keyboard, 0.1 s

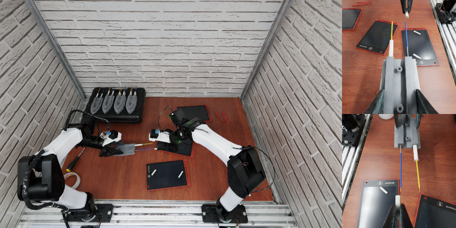R -49 735 386, -70 71 -7, -8 2 100, 5. L -240 755 391, 82 58 5, 7 -2 -100, 42. Camera 910, 1 78 63, 100 -1 0

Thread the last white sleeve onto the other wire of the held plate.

R> x5 L> x42
